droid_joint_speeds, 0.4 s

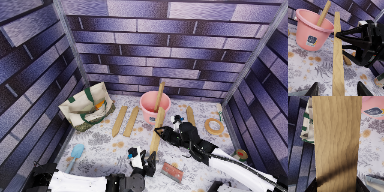R joints 42 65 45 -5 -9 62, 264 -35 226, 57 71 -42, 7 -55 -83, 48. L joints -89 63 29 17 -61 -44, 153 21 219, 88 -45 -13, -34 -81 48, 55. Camera -115 51 885, 70 -1 -71, -1 -100 1

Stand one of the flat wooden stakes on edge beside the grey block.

[0.00, 0.00, 0.00, 0.00, 0.00, 0.00, 0.69, 0.12, 0.20, -0.01, 0.23, 0.10, 0.04, 0.43]
